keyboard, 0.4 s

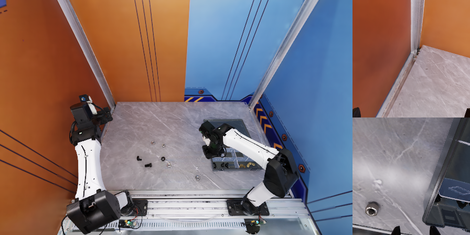R 188 760 357, -2 100 2, 97 2 25, 30. L -401 536 481, -35 43 84, 92 1 38, 95. Camera 875, 0 76 65, 100 0 0

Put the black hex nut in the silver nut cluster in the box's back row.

R> a45 w5 q5
